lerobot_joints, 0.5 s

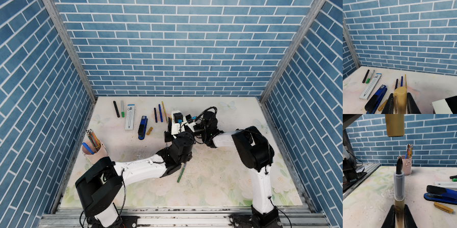R joints 26 126 70 54 -75 0, 362 46 153, -18 98 -1, 98 18 -4, 10. L joints -56 94 58 32 -70 -2, 355 57 278, 97 23 -2, 23 -97 -3, 17. Camera -120 73 888, 64 -2 -77, -1 -100 1
{"right_j1.pos": 25.7, "right_j2.pos": 125.9, "right_j3.pos": 69.8, "right_j4.pos": 53.9, "right_j5.pos": -75.5, "right_j6.pos": 0.2, "right_grip.pos": 11, "left_j1.pos": -55.7, "left_j2.pos": 93.9, "left_j3.pos": 58.0, "left_j4.pos": 32.3, "left_j5.pos": -70.3, "left_j6.pos": -1.7, "left_grip.pos": 18}

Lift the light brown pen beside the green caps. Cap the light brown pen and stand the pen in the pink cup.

{"right_j1.pos": 25.7, "right_j2.pos": 125.7, "right_j3.pos": 70.5, "right_j4.pos": 55.2, "right_j5.pos": -76.5, "right_j6.pos": 0.2, "right_grip.pos": 0, "left_j1.pos": -56.1, "left_j2.pos": 93.6, "left_j3.pos": 58.2, "left_j4.pos": 35.3, "left_j5.pos": -70.8, "left_j6.pos": -0.8, "left_grip.pos": 0}
